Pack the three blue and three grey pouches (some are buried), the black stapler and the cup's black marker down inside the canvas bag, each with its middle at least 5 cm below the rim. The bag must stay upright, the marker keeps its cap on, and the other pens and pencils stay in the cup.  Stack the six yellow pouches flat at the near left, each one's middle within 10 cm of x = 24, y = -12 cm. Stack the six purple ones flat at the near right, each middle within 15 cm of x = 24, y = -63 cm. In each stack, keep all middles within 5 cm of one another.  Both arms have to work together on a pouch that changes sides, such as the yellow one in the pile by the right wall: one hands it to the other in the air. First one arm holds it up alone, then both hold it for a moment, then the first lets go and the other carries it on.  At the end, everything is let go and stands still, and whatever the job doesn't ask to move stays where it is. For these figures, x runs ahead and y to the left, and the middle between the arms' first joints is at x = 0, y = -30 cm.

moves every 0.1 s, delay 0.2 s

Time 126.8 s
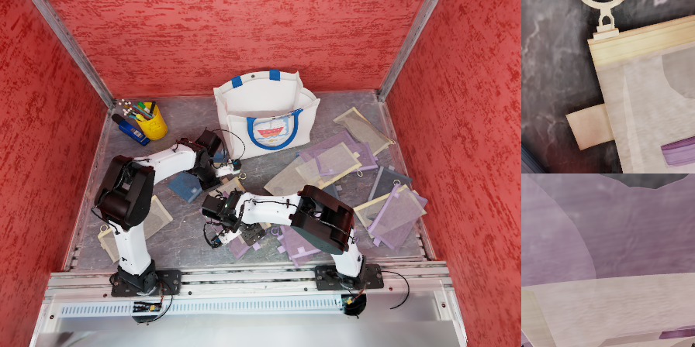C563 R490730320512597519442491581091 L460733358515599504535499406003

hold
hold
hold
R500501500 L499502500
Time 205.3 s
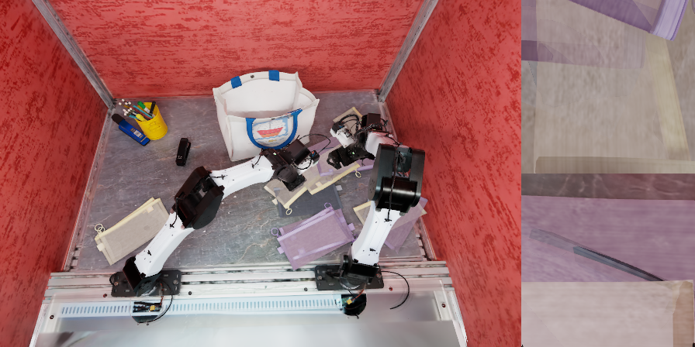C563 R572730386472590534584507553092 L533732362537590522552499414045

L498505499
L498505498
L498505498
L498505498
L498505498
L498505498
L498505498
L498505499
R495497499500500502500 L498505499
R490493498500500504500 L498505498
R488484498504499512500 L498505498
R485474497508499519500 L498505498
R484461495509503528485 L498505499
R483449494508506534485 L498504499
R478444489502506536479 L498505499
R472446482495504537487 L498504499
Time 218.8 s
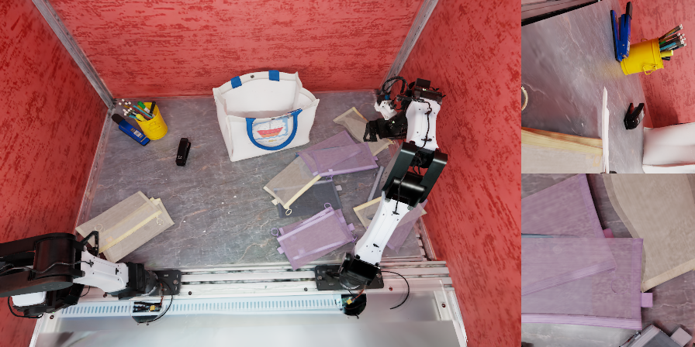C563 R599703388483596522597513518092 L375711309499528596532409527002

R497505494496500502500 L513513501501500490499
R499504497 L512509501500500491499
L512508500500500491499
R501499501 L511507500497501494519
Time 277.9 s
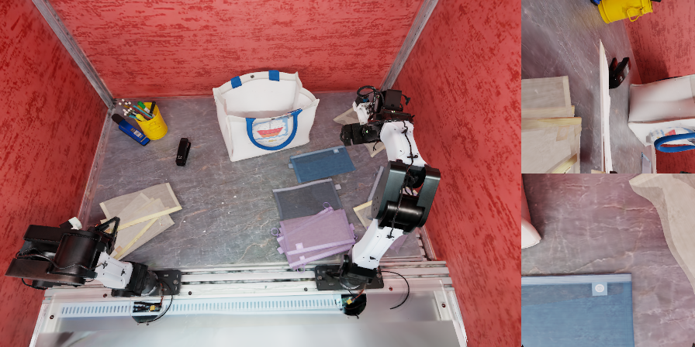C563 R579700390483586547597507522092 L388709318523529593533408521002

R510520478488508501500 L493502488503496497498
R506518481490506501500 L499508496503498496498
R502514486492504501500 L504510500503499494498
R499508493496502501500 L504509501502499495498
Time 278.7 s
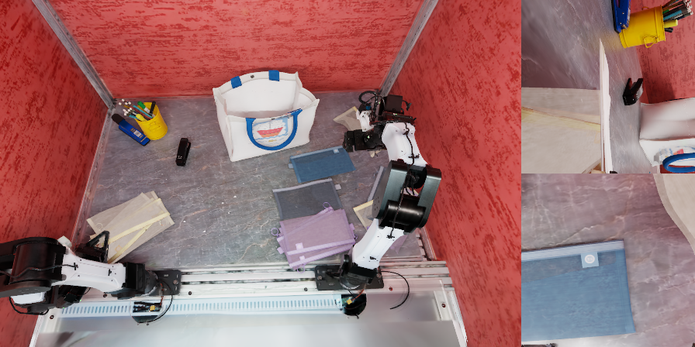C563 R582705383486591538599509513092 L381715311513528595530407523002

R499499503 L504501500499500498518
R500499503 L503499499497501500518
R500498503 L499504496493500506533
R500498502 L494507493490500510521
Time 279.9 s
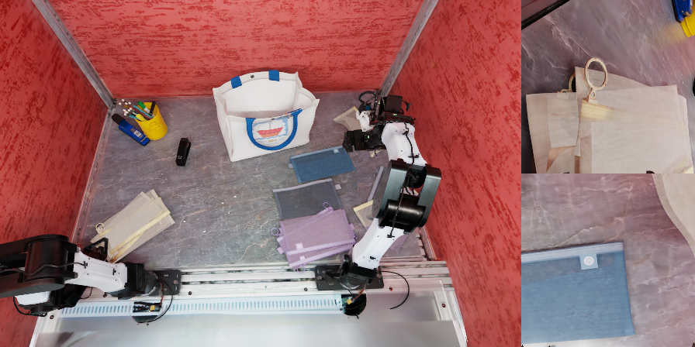C563 R582705384487591539599509513092 L373727304502551586553427542043

L498468492493499502507
L503458497492498502505
L526464518491506501460
L546475537489515498460
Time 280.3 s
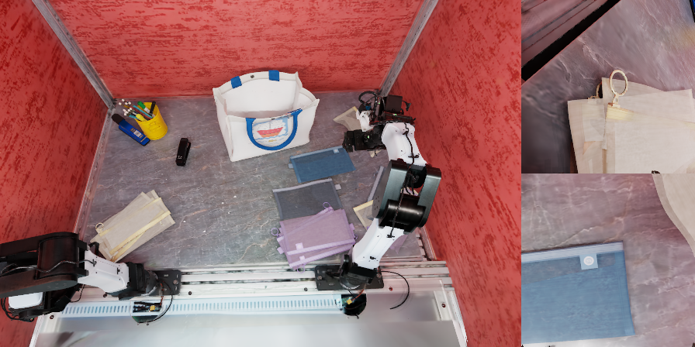C563 R582705384487591539599509513092 L368720299495560580561439551051

L565485551491524495474
L572491551492526492495
L572491545493526491500
L570490541494527492500
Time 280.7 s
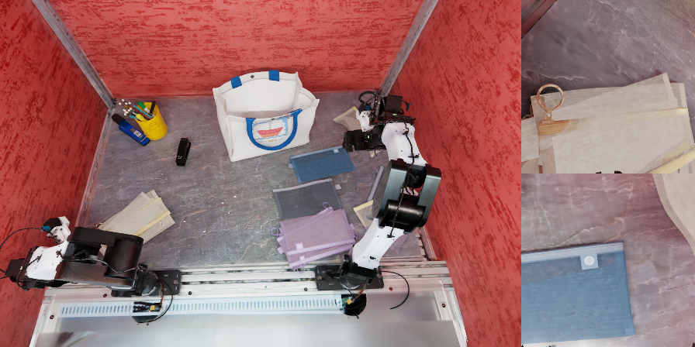C563 R582706384486591539599509513092 L382712315510569572580451536002

L570489535494527494500
L568487532495527496500
L567483530495526499500
L566480530497526502500
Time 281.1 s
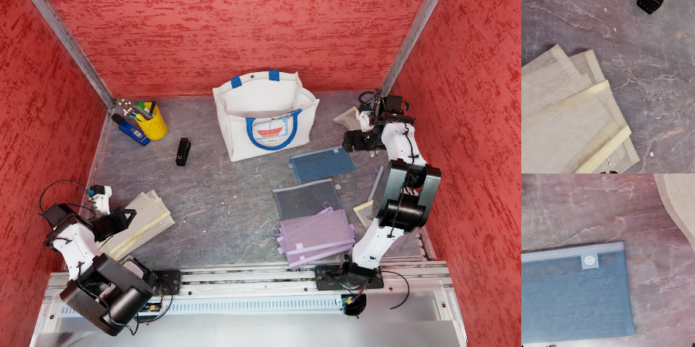C563 R582706383486591539599509513092 L408710327539572557586449505002

L568482528497525504500
L568485526497523506500
L569487526499520510500
L569488527501519512500
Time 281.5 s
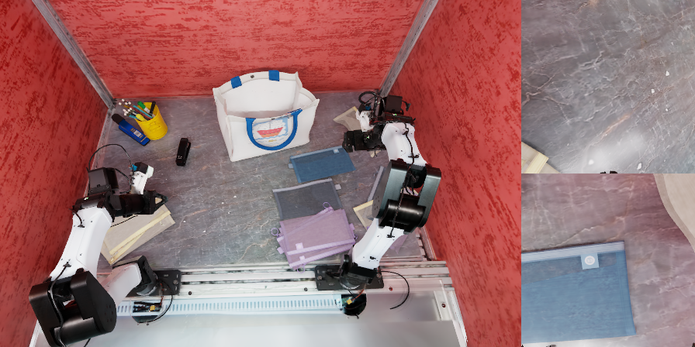C563 R582706383486591539599509513092 L429706335553575540585453476002

L569490528505516514500
L568492529508514516500
L568495530511511517500
L568495532514510518500
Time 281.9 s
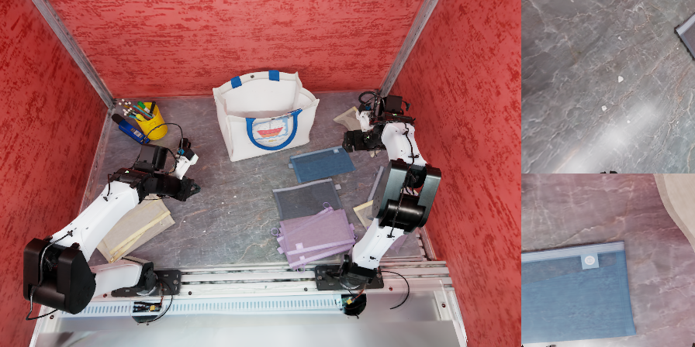C563 R582706383486591539599509513092 L454703342552581525580464452002

L566497535517508518500
L565497536519507518500
L565499538521506518500
L565499539523506518500
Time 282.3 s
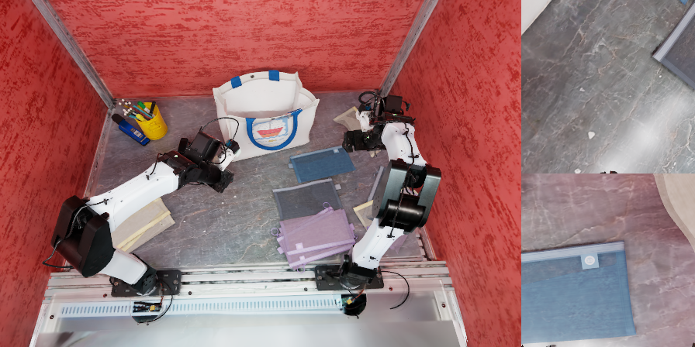C563 R582706383486591539599509513092 L482703351540587529573488433002

L564501541525506519500
L563502541525506519500
L567505538524506516500
L570509534522507514500
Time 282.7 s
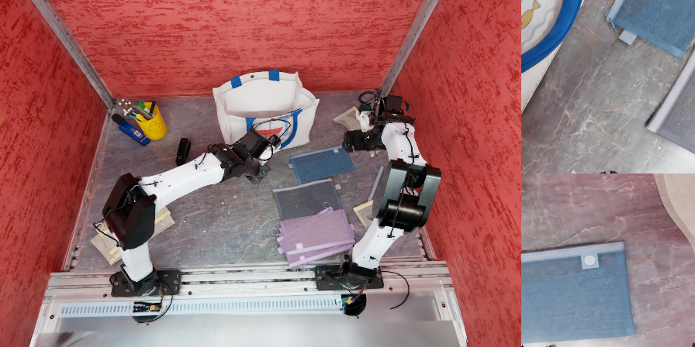C563 R582706383486591539599509513092 L507704363530584545566515426002

L543509522514504511500
L517506511508502508500
L495502504503500507500
L492497504502499504500
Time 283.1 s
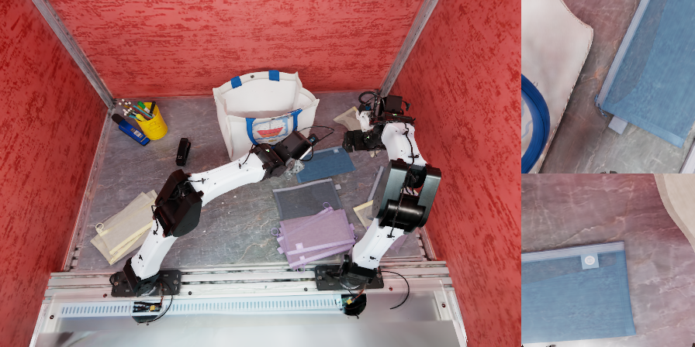C563 R582706383486591539599509514092 L527707370528578556559532426002

L494498503501499503500
L495498503
L496497503
L498497502
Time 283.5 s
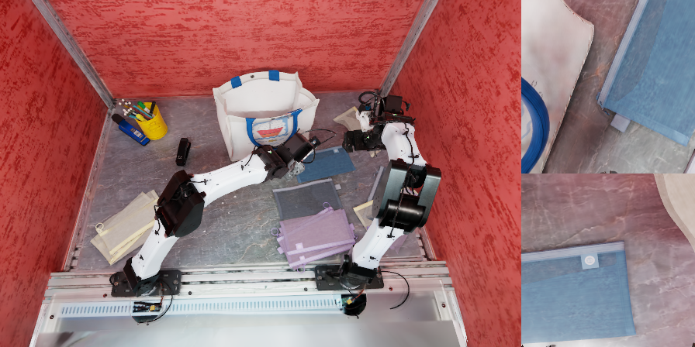C563 R582706383486591539599509514092 L526708370525578557558536427002

L499498501
hold
hold
hold
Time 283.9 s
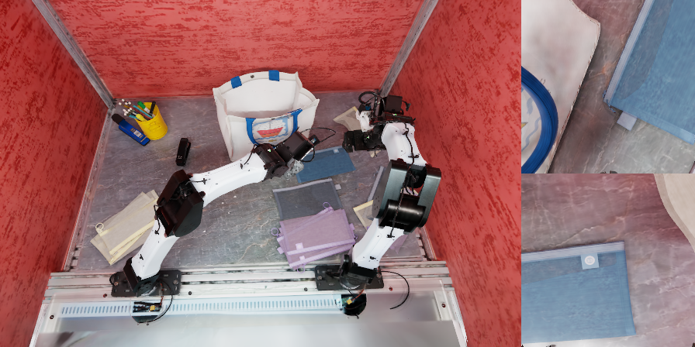C563 R582706383486591539599509514092 L525707371523578558558537427002

hold
R497514505503497499500 L505521502501495497500
R493529509506494499500 L510541505503491495500
R489543506505493499500 L511562503502489497500
R486548506504492499500 L508581499499490500500
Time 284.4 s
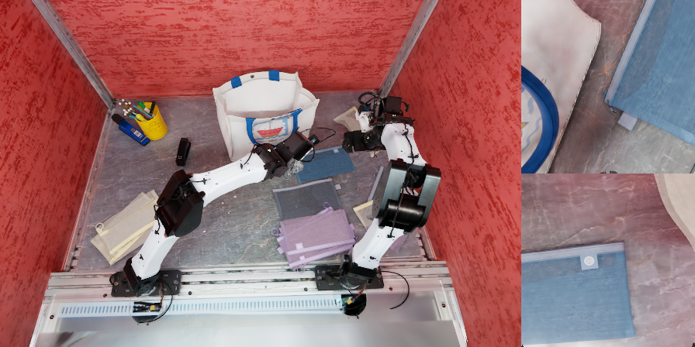C563 R582709383486591539598509515092 L526707372524576560561537429002

R487545508502493500500 L506572496498494501500
R490544507501494500500 L505552497498497500500
R493538505499497501500 L504530500
R494532503498498501500 L503521500501498498500
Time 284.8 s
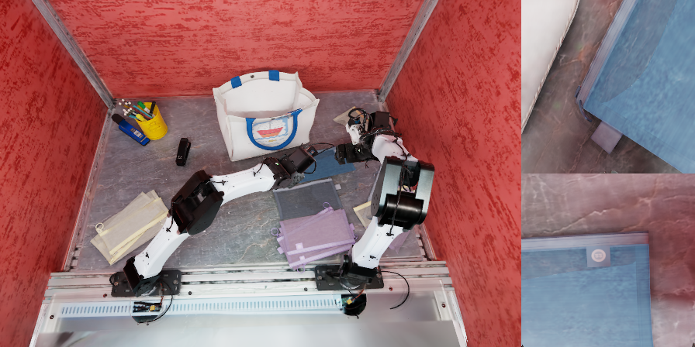C563 R577723382483591539597509522092 L526730372517579560563538432002

R496521504 L501517499
R497514504 L498518497
R498511502 L497519496
R497511500 L497518496
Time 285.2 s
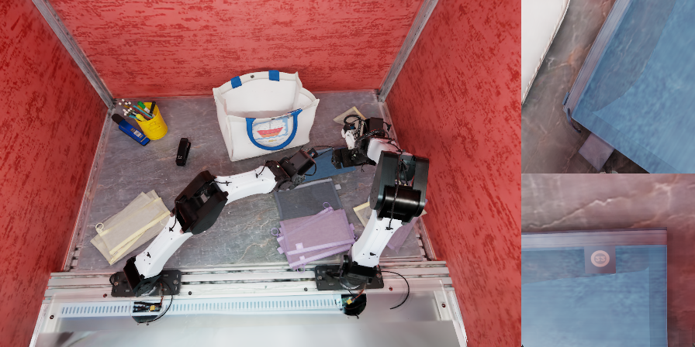C563 R577728382483591538597509523092 L528730374519577561564538433002

R497511500 L497518496
R497511499 L497518496
R497510499 L497516496
R498506499 L498510496
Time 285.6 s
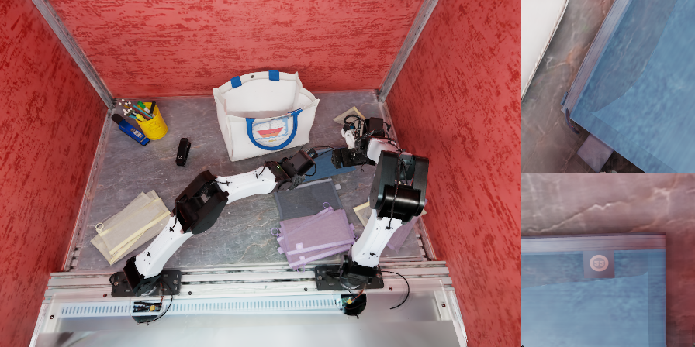C563 R577729383483591538597509523092 L528731374518577561565538434002

R499502500 L499506497
L499506497
L499506496
L499506496
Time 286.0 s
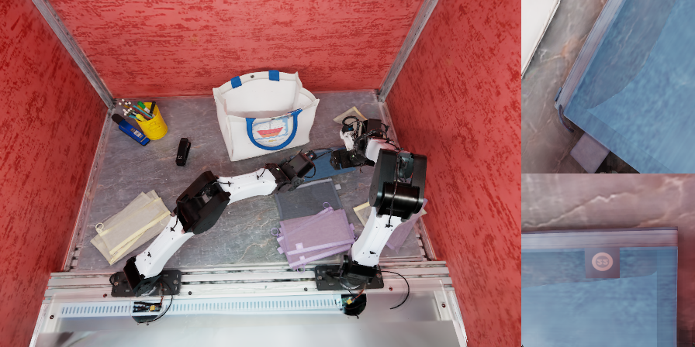C563 R576731382482591537597510523092 L527733373518576562566538435002

L499506497
L499505497
L499505497
L499505497
L499505497
L499505497
L499505497
L498505497
L498504498
L498504498
R500502500 L498504498
R500506500 L498504498
R500508500 L498504498
R500508500 L498504498
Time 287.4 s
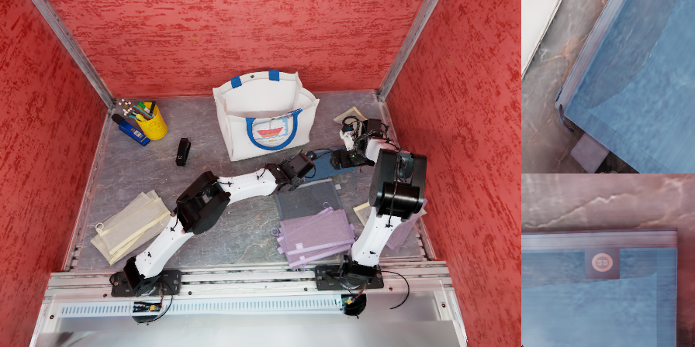C563 R576731383482591537597510523092 L527733373517576562566538435002

R494507498 L498504498
R488507494 L498504498
R487509493 L498504498
R486508489497501501500 L498504498
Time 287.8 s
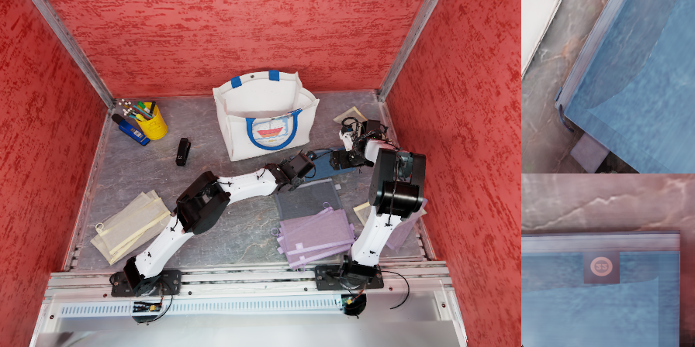C563 R575732383482590539597508524092 L527733373517576562566538435002

R486507486496502502500 L498504498
R486506484495502502500 L498504498
R486504483494501503500 L498504498
R486504483494501504500 L498504498
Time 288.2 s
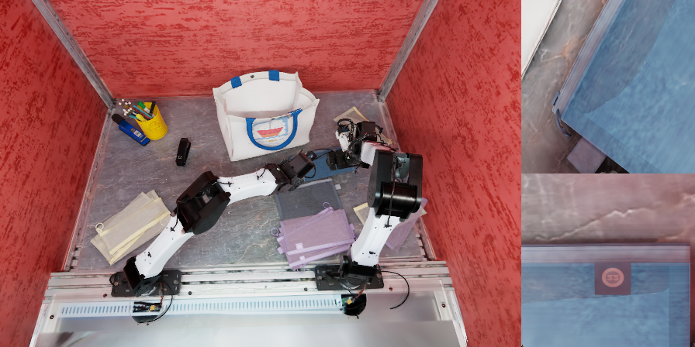C563 R572732384484589542597506525092 L527733373517576562566538435002

R486504483493502504500 L498504498
R485503482493502505500 L498504498
R487503483493502504500 L498504498
R487503483494501504500 L498504498
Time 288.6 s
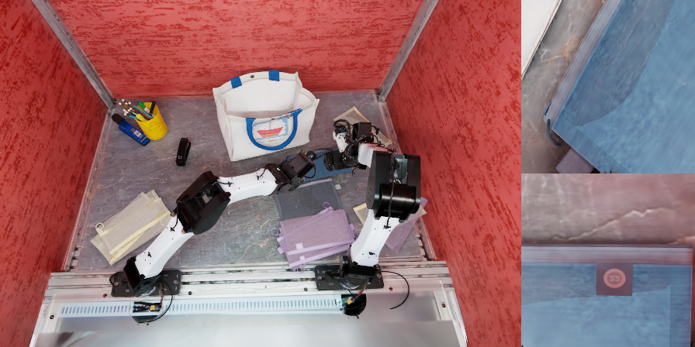C563 R571732383483589542597507525092 L527733373517576562566538435002

R488502484494500504500 L498504498
R488502484494500504500 L498504498
R488503484494499504500 L498504498
R500500500500500500500 L498504498
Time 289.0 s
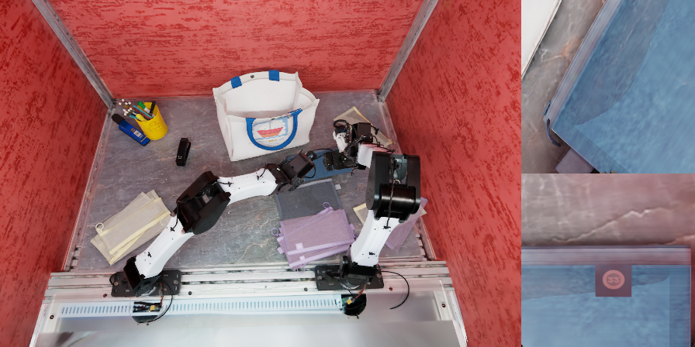C563 R570732384484589542597507523092 L527733373517576562566538435002

R500500500 L499504498
L499504497
L499504497
L499504497
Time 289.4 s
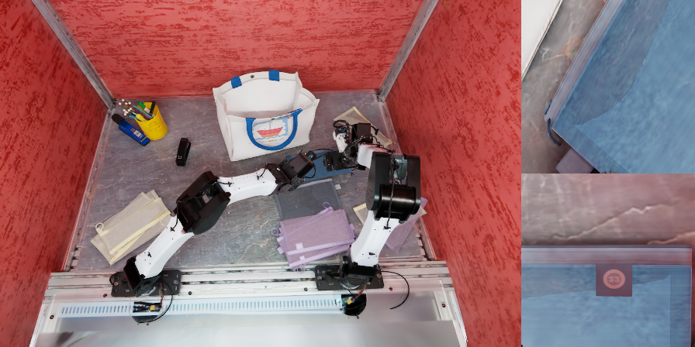C563 R570732383484589542597507523092 L527733374517576562566538435002

L499504497
L499504497
L499504497
L499504497
L499504498
L499504497
L499504497
R495497501501499502500 L499504497
R490493502502498503500 L499504497
R487484504508497510500 L499504497
R485475505514496517500 L499504497
R485466502517500527485 L499504497
R486458502518504536485 L501504497
R483452502513504540479 L502504497497502500500
R478448501509501542487 L503504496497502499500
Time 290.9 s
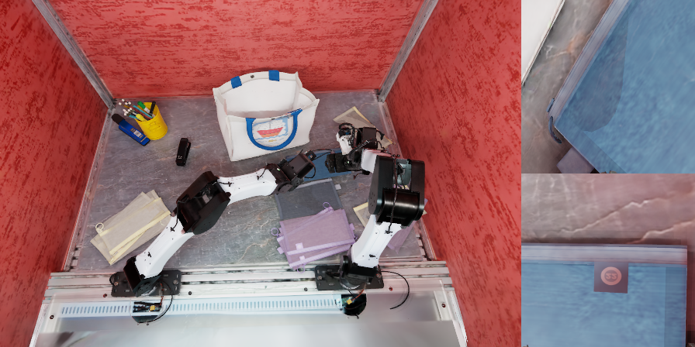C563 R571730381476584548597515520082 L526733374515576563566540436002

R476447499505493542480 L504504496497502498500
R473447495503486542486 L505504496497503498500
R473452495497486539480 L506504496496503497500
R473465492489488536487 L507504495496503497500
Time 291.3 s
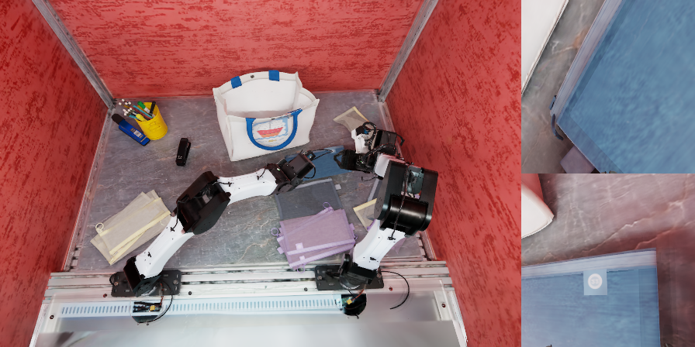C563 R573718381454569556587546515053 L525733374513576564566542438002

R479473491484491522477 L507504495496503497500
R487471493484493508483 L508504495496503497500
R492469499488494500467 L507504495496503497500
R495472505491495497476 L507504495496503497500
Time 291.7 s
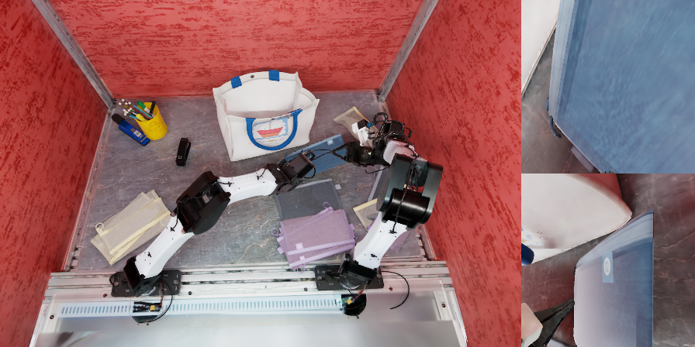C563 R564709379430559540568571514024 L525733374513576564566542438002

R499483506495498497492 L507504495496503497500
R503491506500500495500 L507504495496503497500
R503493504502500496500 L507504495496503497500
R503491505504500496500 L507504495496503497500
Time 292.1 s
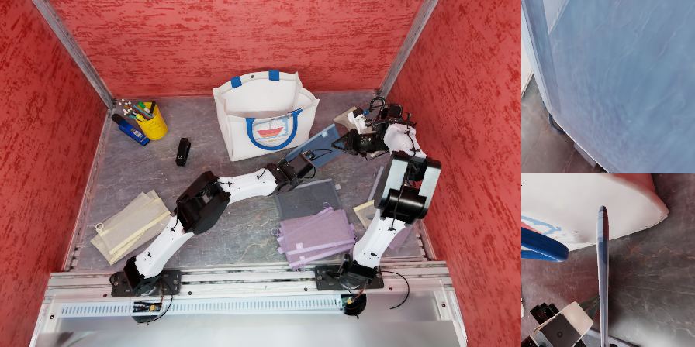C563 R560701380428561532568572514002 L525733374513576564566542438002

R504491506504500496499 L507504495496503497500
R504491506504500496499 L507504495496503497500
R504491506504500496499 L507504495496503497500
R504492505504500497499 L507504495496503497500
R504492505504500497499 L507504495496503497500
R505492505504501497499 L507504495496503497500
R505493505504501497499 L507504495496503497500
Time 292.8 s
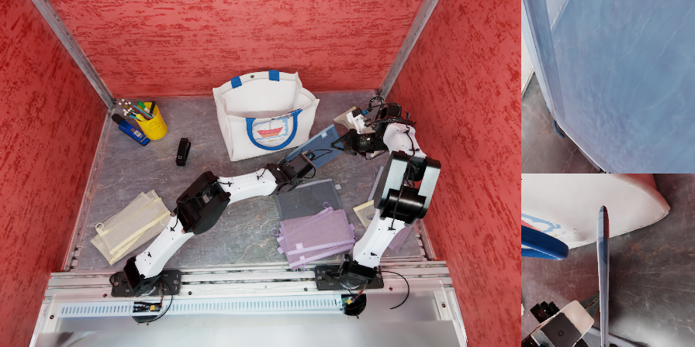C563 R559701380428562532568572514002 L525733374513576564566542438002

R505493505503501498499 L507504495496503497500
R505494504503501498499 L507504495496503497500
R504496503 L507504495496503497500
R503499501 L507504495496503497500
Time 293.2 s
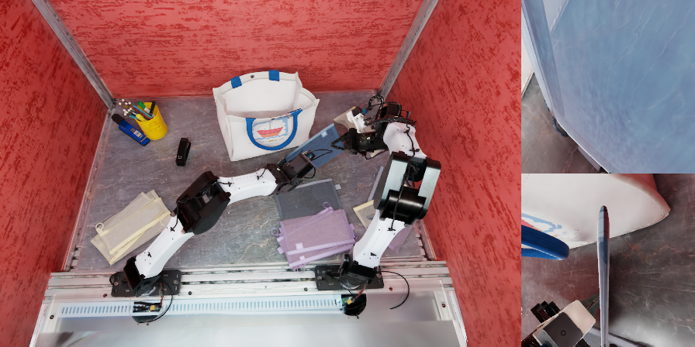C563 R560700380429563532569571515002 L525733374513576564566542438002

R503501501 L507504495496503497500
R502502501 L507504495496503497500
R501502501 L507504495496503497500
R501502501 L507504495496503497500
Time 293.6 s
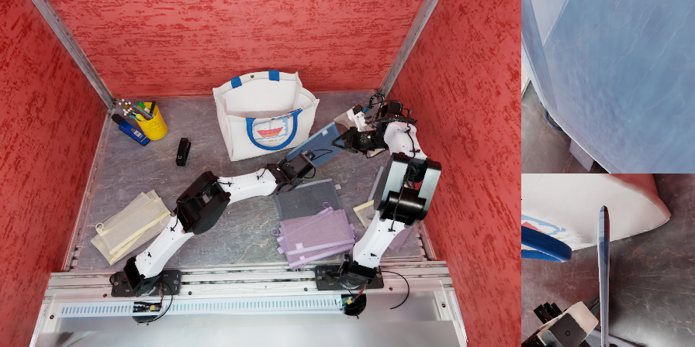C563 R560699381429562533569570516002 L525733374513576564566542438002

R501502500 L507504495496503497500
R500502500 L507504495496503497500
R500502500 L507504495496503497500
R500502499 L507504495496503497500
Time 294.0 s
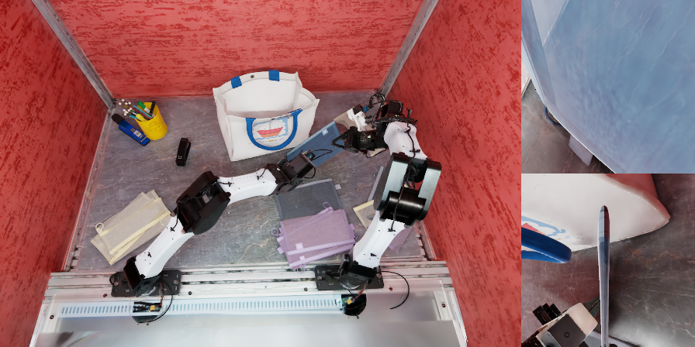C563 R560699381429563533570570516002 L525733374513576564566542438002

R500502499 L507504495496503497500
R500502499 L507504495496503497500
R500502499 L507504495496503497500
R500502499 L507504495496503497500
R500502499 L507504495496503497500
R500502499 L507504495496503497500
R502502498 L502498494496503497500
R505502497498499501499 L497492492496503498500
R506496495497499501499 L490481490495504498500
R506489494497499501499 L485468489495504499500
R506478489 L482455487494505499500
R506471483 L482440489495506499500
R507472474501497500499 L479435469489517496540
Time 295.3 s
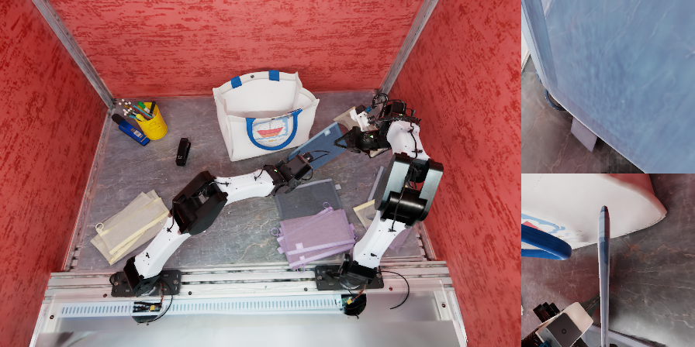C563 R562697380430563533570571514002 L522733370514579560564539434002

R508471468503497498499 L477430452483527493540
R499464466509491492499 L472427440480533489526
R490459464513486487499 L475427438479537484505
R477450459518480483499 L471435442480536482500
